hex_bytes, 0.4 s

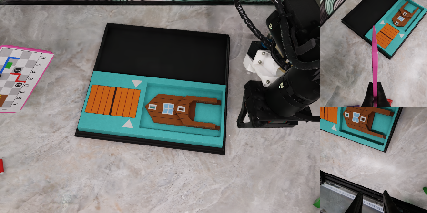R 154 527 272, -31 95 6, 94 30 15, 29. L -312 507 359, 54 75 37, 54 2 -84, 4. Camera 731, -1 87 50, 100 1 0

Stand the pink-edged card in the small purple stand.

76D8D17F4672888630AC246249C74C8722B5731FFF
